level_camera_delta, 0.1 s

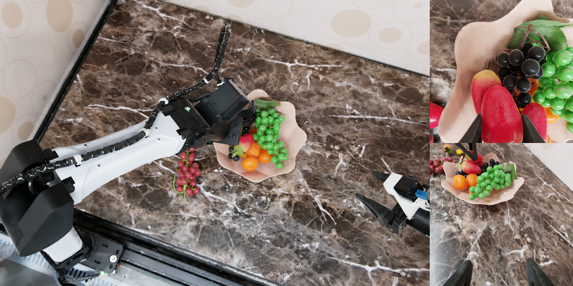R 338 597 77, -58 53 61, 65 -14 74, 58. L 41 658 229, 36 89 26, 92 -30 -25, 37. Camera 748, 0 96 28, 100 0 0

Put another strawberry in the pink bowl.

R500500500500500500499 L506497498500502496517
